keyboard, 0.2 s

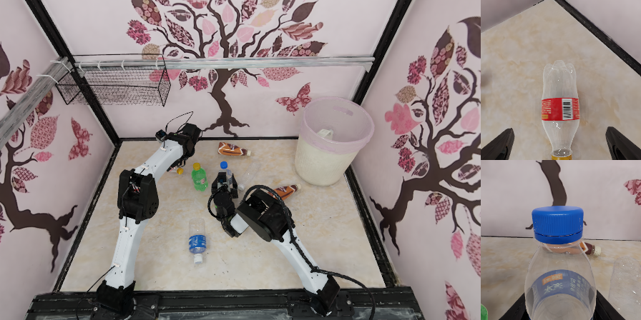R -66 812 573, -1 2 100, 100 -5 1, 53. L -308 783 660, -57 71 41, 60 2 80, 89. Camera 887, 0 77 63, 100 1 0

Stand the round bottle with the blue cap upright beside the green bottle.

R> d1 f2 x11
